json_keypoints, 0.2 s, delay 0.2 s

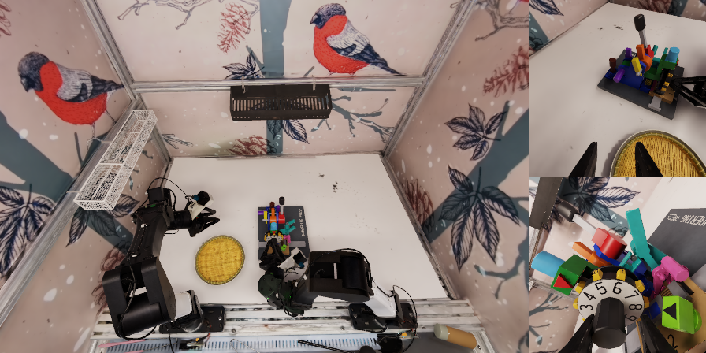R 221 37 73, 100 2 -7, -5 -53 -85, 36. L 284 242 184, 38 -77 -52, -90 -44 0, 32. Camera -119 63 883, 64 0 -77, -2 -100 -1
{"right": {"points": [101.6, 34.9, 81.1, 222.7, 51.8, 96.9, 219.9, 22.0, 49.0]}, "left": {"points": [238.1, 334.3, 246.4, 260.0, 230.4, 184.6, 307.0, 253.7, 184.4]}}

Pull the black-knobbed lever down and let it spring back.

{"right": {"points": [89.9, 26.2, 98.3, 211.0, 41.3, 114.8, 208.2, 12.4, 67.1]}, "left": {"points": [238.2, 334.4, 246.2, 260.4, 230.6, 184.6, 306.7, 253.5, 184.3]}}
